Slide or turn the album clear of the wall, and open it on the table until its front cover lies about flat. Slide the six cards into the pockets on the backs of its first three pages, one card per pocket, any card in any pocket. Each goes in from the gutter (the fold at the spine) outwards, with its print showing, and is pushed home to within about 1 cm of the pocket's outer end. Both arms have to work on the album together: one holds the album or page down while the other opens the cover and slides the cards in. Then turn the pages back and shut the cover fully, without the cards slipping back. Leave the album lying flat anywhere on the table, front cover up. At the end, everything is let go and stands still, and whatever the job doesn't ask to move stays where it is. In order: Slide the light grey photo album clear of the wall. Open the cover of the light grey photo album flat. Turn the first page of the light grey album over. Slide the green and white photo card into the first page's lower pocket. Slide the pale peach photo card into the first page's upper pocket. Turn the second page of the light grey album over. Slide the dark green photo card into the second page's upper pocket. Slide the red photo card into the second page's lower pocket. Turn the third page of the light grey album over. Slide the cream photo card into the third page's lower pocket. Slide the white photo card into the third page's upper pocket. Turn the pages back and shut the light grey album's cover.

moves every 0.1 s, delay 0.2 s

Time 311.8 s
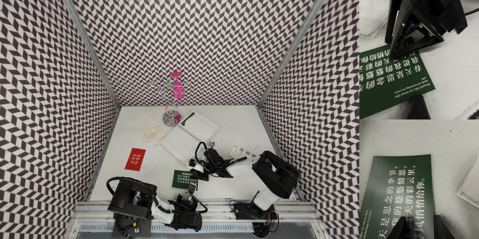C551 R514718321424565498507512599033 L517719299540552576589497455000

R505508486496501496500 L492512502500501504500
R505507487496500496500 L490513502500501505500
R505506489496500497500 L489514502500501505500
R504506491497500497500 L490514501500501505500
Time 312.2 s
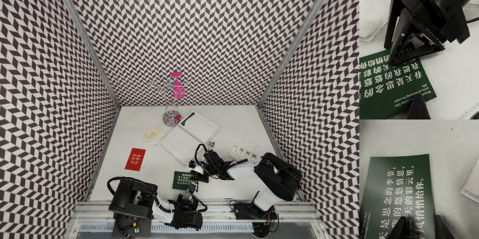C551 R514719319425566499509511599033 L518718300541550576589495455000

R504505492498500497500 L490513501500501505500
R504504493498500497500 L490513500500501506500
R503503493497499497500 L491512499499501507500
R503502494497499498500 L491512499498501507500
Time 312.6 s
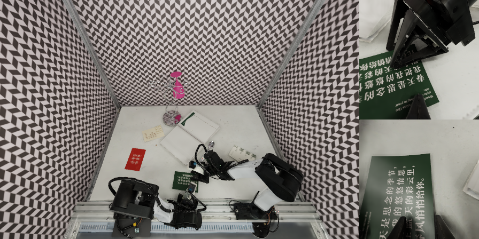C551 R515718319425566500510512599033 L518718300542548577589493455000

R502498494497499498500 L491512499498501507500
R502494495497499498500 L490512499498501507500
R502488493493499499500 L491512499498501507500
R501484492488499499500 L491512499499501507500
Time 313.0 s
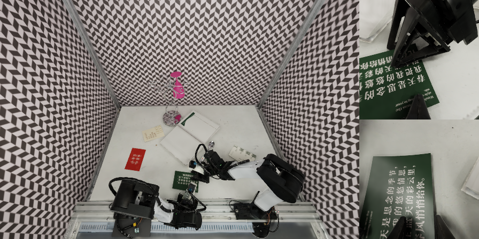C551 R515717319426567500510512599033 L518718301542548577589493455000

R500481489483498500500 L491511499499501507500
R500480489479499501500 L492511499498501506500
R501483489477499501500 L492511498498502506500
R502486488475499501500 L492511498498502506500
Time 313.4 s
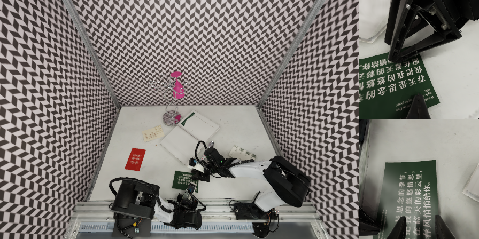C551 R515712318426566493509520598033 L517718301542547578589494456000

R501486485476499501500 L492511498498502506500
R500485483477499501500 L492511498498502506500
R499489481480499501500 L492511498498502506500
R499491483483499500500 L492511498498502506500
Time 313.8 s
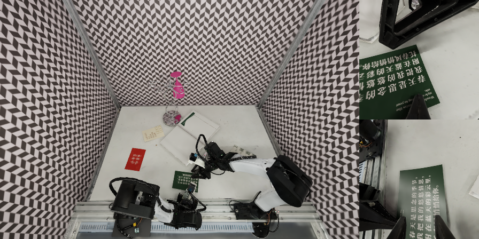C551 R515706316424562481509539592033 L517718301542547578589494456000

R499495489488500500482 L492511498498502506500
R499496494493500500482 L492511498498502506500
R498497497496500501490 L492511498498502506500
R498497498 L492511498498502506500
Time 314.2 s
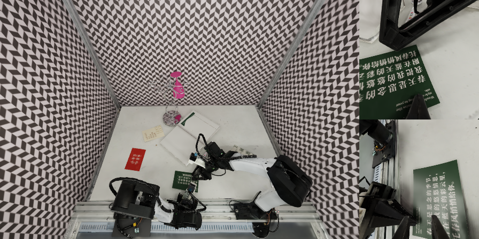C551 R515704312424558472508552585020 L517718301542547578589494456000

R498498499 L492511498498502506500
R498498499 L492511498498502506500
R498498500499499501486 L492511498498502506500
R498499500500499500486 L492511498498502506500
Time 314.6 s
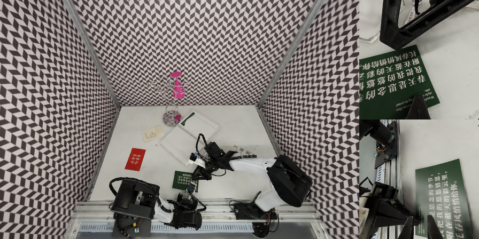C551 R515704311424557471509554584015 L517718301542547578589494456000

L492511498498502506500
L492511498498502506500
R501502500 L492511498498502506500
R501502500 L492511498498502506500
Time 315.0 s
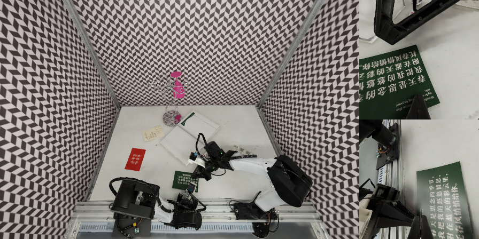C551 R514703312423557470508554584000 L517718301542547578589494456000

R500484500 L488491491498502506500
R500466500 L484471484498502506500
R500468500 L486472485498501506500
R502478499 L496476489
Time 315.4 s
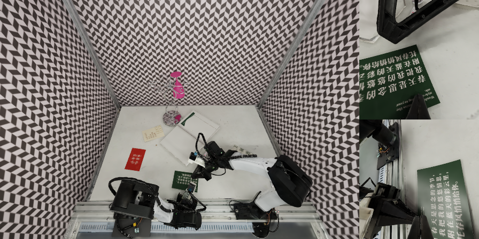C551 R514701312424557469508555583000 L515718300540550577589498455000

R505496496 L504484496499498496500
R505503495 L506488497500499495500
R503502497 L510486497500499492500
R502501498 L513484497500499490500
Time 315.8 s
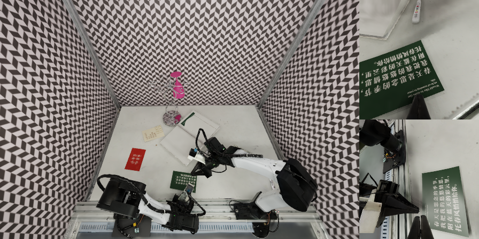C551 R514694312423557470508554584000 L510715298535555576588507454000

R502501499 L513484497500499490500
R502501499 L512485497500499491500
L508489499500499493500
L504493501501499496500
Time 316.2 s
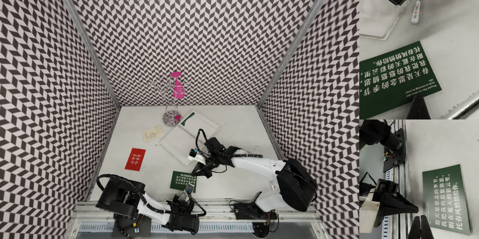C551 R514694312424557470508555583000 L511714297537555575589503454000

L502497502
L501498501
hold
hold
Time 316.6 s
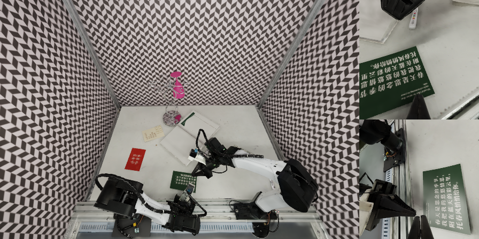C551 R514694312424557470508555583000 L513712297539553576589499455000

hold
hold
R500506507507501499514 L497506498500504500500
R500512513513502499509 L494512496500507500500
R499517519518503498513 L492516496500507501500
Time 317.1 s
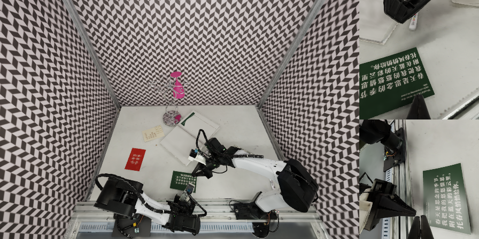C551 R514694311424557470508555583001 L513712297539552576589499455000

R498518523521503498505 L495517497500505502500
R496517525524503498512 L500515497499504501500
R495517526525503499508 L500517497499503502500
R496517526525503499512 L496519498500503504500
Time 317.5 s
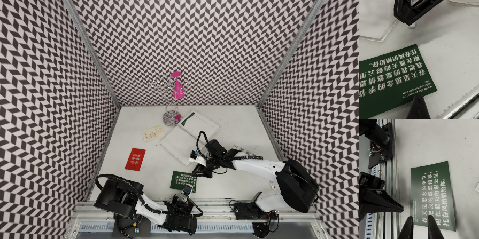C551 R516700315425563480511542590017 L512714297543551575588497452000

R495515527524503499509 L495518498500503505500
R494510523519503500505 L495515498500503505500
R494510517513502500500 L495514499500503505500
R495512512508502500500 L494513500500502505500
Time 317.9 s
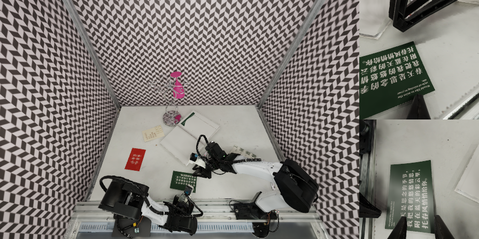C551 R516705320427568494514523596031 L513716297544550575587496451000

R496514508504501500500 L493514500500502505500
R496514506 L493514500500502505500
R496512505 L492514501500502505500
R496511505 L492513501500502506500
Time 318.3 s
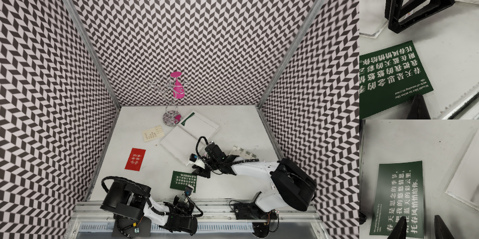C551 R516708322427568500515516598032 L513717296545550574587495451000

R496508504 L492514502500502506500
R497506504 L493514503500502506500
R497504504 L493514502500502506500
R497505503 L493513501499502506500
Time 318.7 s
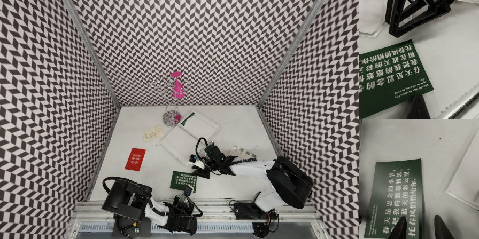C551 R516710323427568500514515598032 L514718296545549574587495451000

R498505503 L493512501499502506500
R498505503 L492512501499502506500
R498504502 L492512501499502506500
R499502501 L493511501499502505500
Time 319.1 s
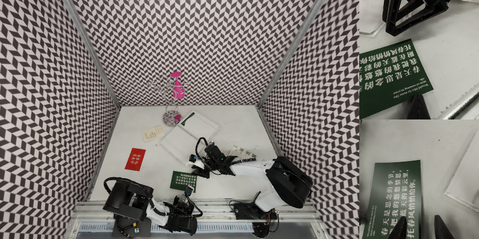C551 R515710323426568501514514598032 L514718296545549574587495450000

R499501501 L494510501499501505500
L494510500499501505500
L494509500499501505500
L493509500498501505500
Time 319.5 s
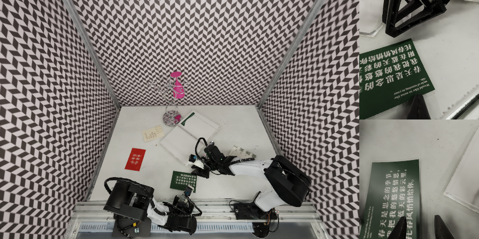C551 R515711324426568502515514598032 L513719297546549574586496450000

L493510500498501505500
L493509500499501505500
L493508500499501505500
L494508500499501505500
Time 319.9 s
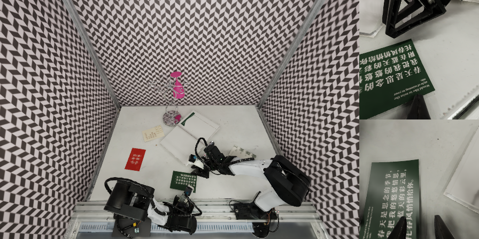C551 R515711324426568502515514598032 L514719297546549574586495450000

L494508500499501505500
L494508499499501505500
L494508499499501505500
L494508500499501505500
L494508500499501505500
L494508499499501505500
L494508499499501505500
L494508500499501505500
R497514494 L494508500499501505500
R495528489 L494508499499501505500
R496525491 L494508499499501505500
R497511499 L494508500499501505500
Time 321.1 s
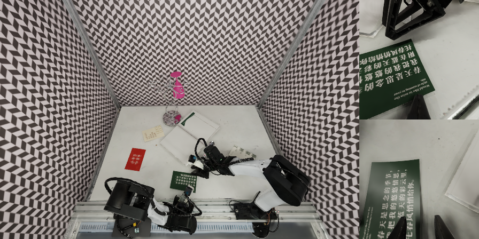C551 R514714322427568501514514598032 L514719297546549574586495450000

R497499505502501502500 L494508500499501504500
R498504502 L494508500499501505500
R499508499 L494508500499501504500
R499510497 L494508500499501505500
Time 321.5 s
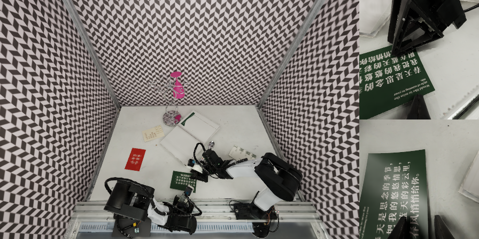C551 R514718321427568500514514598032 L514719297546548574586495450000

R501512494 L494508500499501505500
R502512488499501497500 L494508500499501505500
R504512483498501496500 L494508500499501505500
R505511480497501495500 L494508500499500505500
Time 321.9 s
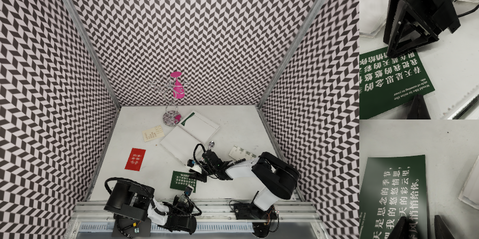C551 R512719321424565502513512599032 L514719297546548574586495450000

R507510479495502495500 L494508499499500505500
R508509482495502495500 L494508500499500505500
R509508482494501495500 L494508500499501505500
R509507482493499495500 L494508500499501505500
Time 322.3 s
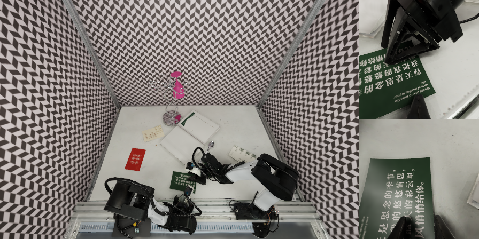C551 R510719319424565505514508599032 L514719297546548574586495450000

R508506481493498495500 L494508499499500505500
R508505481493497496500 L494508500499500505500
R507504481493497496500 L494508500499500505500
R507503482493496497500 L494508500499501505500
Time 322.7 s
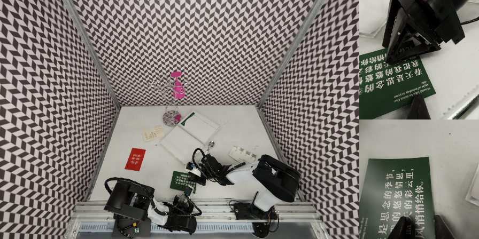C551 R511719319425565508517508598032 L514719297546548574586495450000

R506503483493496497500 L494508500499501505500
R505501483493495497500 L494508499499500505500
R505500484493495497500 L494508499499500505500
R505495485493495498500 L494508500499500505500
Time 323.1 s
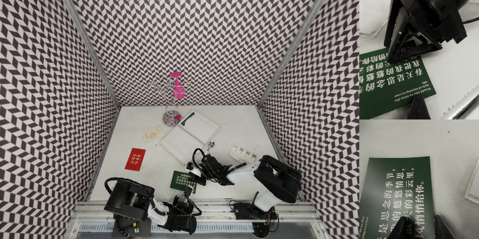C551 R511719318426566509518508598032 L514719297546548574586495450000

R504491485493495498500 L494508500499501505500
R503484484489495500500 L494508500499501505500
R502480483485495501500 L494508500499500505500
R501478481479495502500 L494508499498500505500
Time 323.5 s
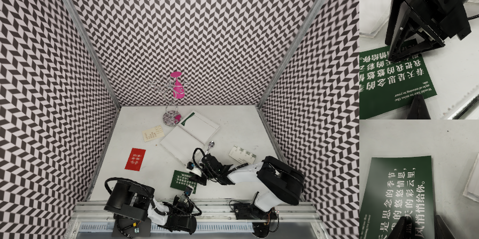C551 R512717318427567508519508598032 L514719297546548574586496450000

R500477479475495503500 L494508500499500505500
R500478479473495504500 L494508500499501505500
R500479478471495505500 L494508500499501505500
R500477475472494505500 L494508499498500505500
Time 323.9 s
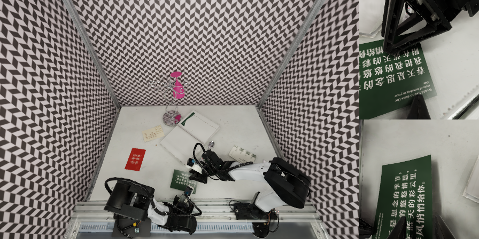C551 R512712318426567500519521596032 L514719297546548574586496450000

R500476473473494505500 L494508499499500505500
R500479471477495504500 L494508499499500505500
R501482471480495503500 L494508500499501505500
R502486473484495502482 L494508500498501505500
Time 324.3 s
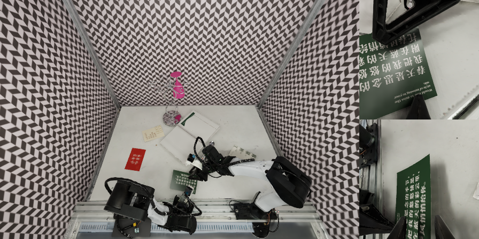C551 R511707316423562487517540590032 L514719297546548575586496450000

R501488479488495502482 L494508499498501505500
R501489487493497502491 L494508499498501504500
R500489493496498502500 L494508499498501504500
R500489495498498502500 L494508499498501504500
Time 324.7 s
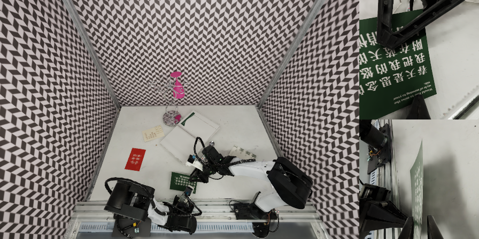C551 R511706310423560477515552584015 L514719297546548575586496450000

R499489496499498503500 L494508499498501505500
R499489497499498503486 L494508499498501505500
R498492499500499502486 L494508499498501505500
R498496500 L494508499498501505500
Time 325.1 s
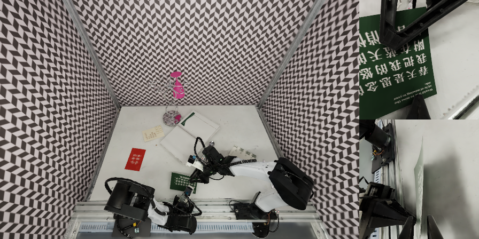C551 R512705309423558475514554583009 L514719297546548575586496450000

R499498501 L494508499498501505500
R499499501 L494508499498501505500
R499499501 L494508499498501505500
R499481501 L490488492498501505500
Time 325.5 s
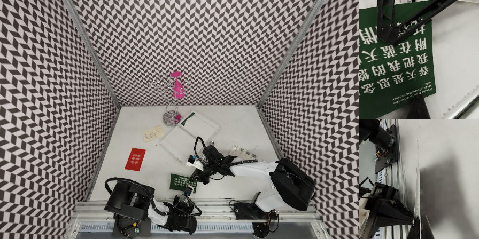C551 R512703308422557474513555583001 L514719297546548575586496450000

R499463501 L486468486498501505500
R499466501 L486469487499500504500
R502482498 L494474491
R506505495496500496500 L499485498502497498500
R506514494495500495500 L502488499502498496500
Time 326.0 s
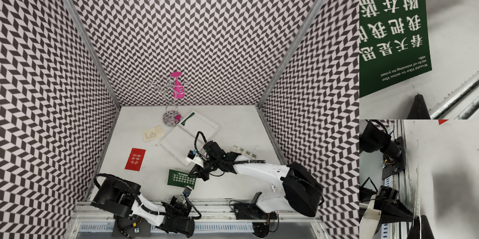C551 R510692310420555477511551585001 L509715294544554572585501448000

R504511496497500497500 L508486498501499493500
R503510498497500497500 L510485497501499492500
R503510498498500498500 L510485497501499492500
R503509498498500498500 L509486499501499492500
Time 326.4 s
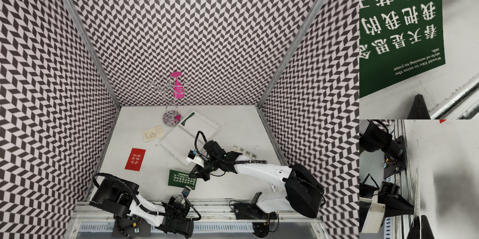C551 R510692309421556476512553584001 L507715294541556572586505449000

R502507498 L506489501502498494500
R501503500 L503492502502499496500
L502496501
L502498500
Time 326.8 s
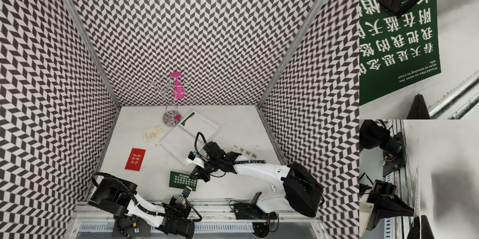C551 R511694308422557475513554583001 L509712294543553573586500449000

hold
hold
hold
hold
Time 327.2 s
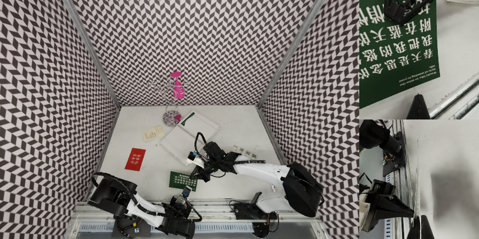C551 R511694308422557474513554583001 L510711294544552574586499450000

hold
hold
R504496502498507504500
R509492503496513507500
R512488505494519511500
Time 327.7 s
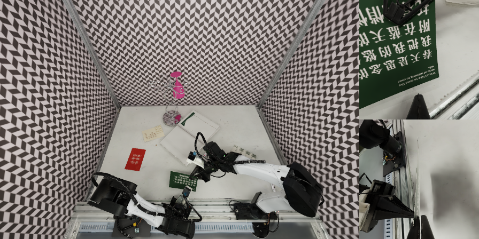C551 R511694308422557474513555583001 L510711294544551574586498450000

R509478513495523514500
R506475519496524516500
R505476522495525515500
R505478526495527515500
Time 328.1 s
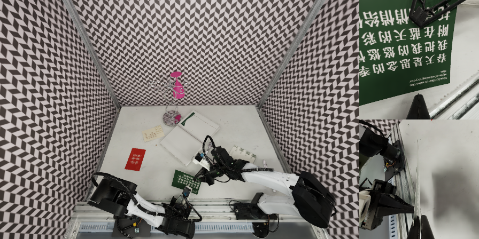C551 R517695307415550483522562576001 L510711294544551574586498450000

R505478529495528515500
R506478532496528515500 L496487502500507502500
R506477535496529515500 L493472503500515503500
R505478534497527515500 L490468515499518503514
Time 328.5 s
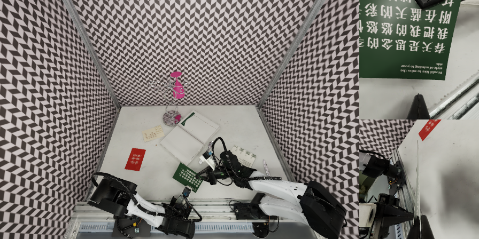C551 R519693310408540500530570564001 L510711294544551574586499449000

R504478533498525514500 L489475526500518505514
R504479531499523513500 L488489531502518510511
R504479531499522513500 L492497529502520511511
R504482530499522512500 L497496528500521508511
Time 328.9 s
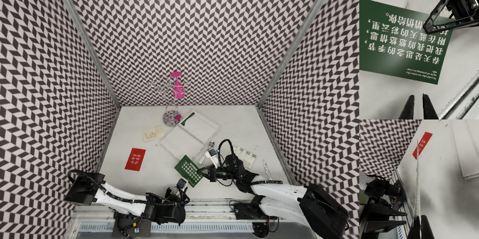C551 R521692316407531517536577552001 L505700301553550568580496440013

R505485529498522512500 L499496528500522505506
R505485530498522512500 L501496527499523503510
R504484529499522512500 L504496526500524502510
R504483529499522512500 L506494525500524500505
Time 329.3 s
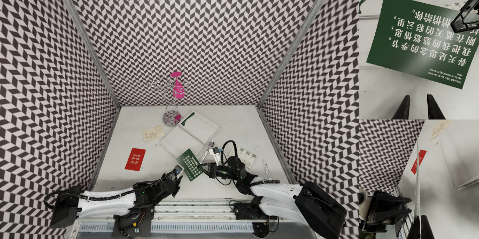C551 R522690322409525532538582542001 L499698315553555564576503435025

R504483528499522513500 L509491526501524498509
R505484529499522513500 L511486530501523496509
R505484528499522513500 L513479533503522494505
R506483528499522513500 L513476537505522492509
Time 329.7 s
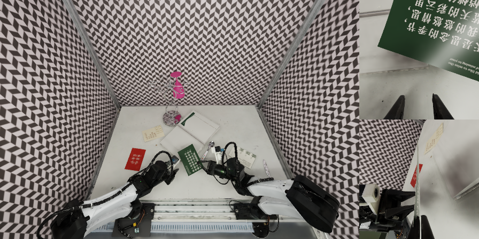C551 R522691328413521545538587532001 L493702327555562556569505427038

R506483528499523514500 L511476538506521492509
R506483529499523514500 L509479539506520493505
R505484529499523514500 L507482540507519493509
R504481529500523514500 L505484541507519493509
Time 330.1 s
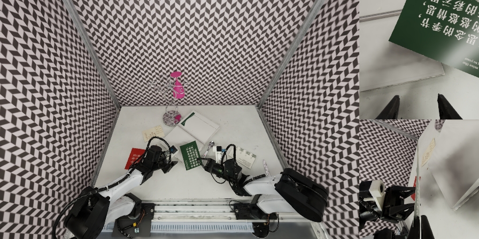C551 R523692333420518558537590522001 L491702339560564547560503420048

R503478529501523515500 L503487541506518494505
R502478529501523515500 L503489541505517495507
R503480528500523515500 L502492539504517495507
R504482527500523515500 L500497536502516496500
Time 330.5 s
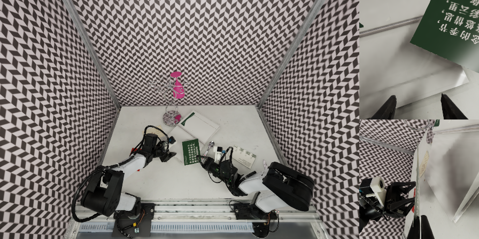C551 R522693338430517569534593512001 L489702354566562542551504414058

R504484526499523515500 L498502535501516496500
R504486525499524514500 L498505535500517496500
R504487523499523514500 L498506533500517496500
R503489522498523514500 L498512531499518496500
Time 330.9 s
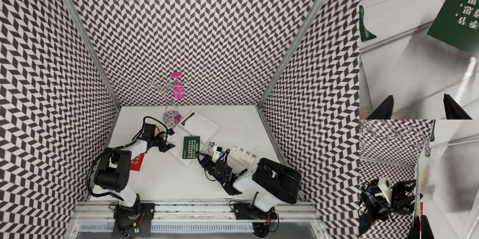C551 R521693344441513580527596504001 L487703368570562536541507409063

R504491521498523513500 L499516526499518496500
R504492519498522513500 L500518522498518496500
R506493515498519510500 L501514511498514496500
R505498514497521510500 L502512501497510495500
